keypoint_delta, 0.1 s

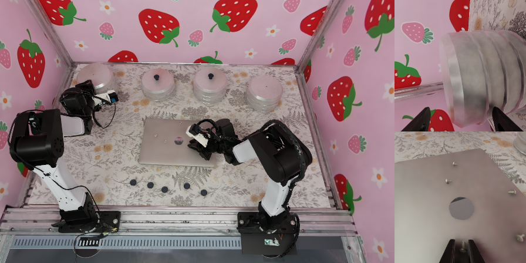R -8 865 439, -79 52 31, 37 1 93, 17. L -426 786 650, -12 31 94, 4 95 -30, 72. Camera 891, 1 87 50, 100 -2 0

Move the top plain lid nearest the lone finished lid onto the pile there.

R503499498505504506502503498 L501509501499508496498500501
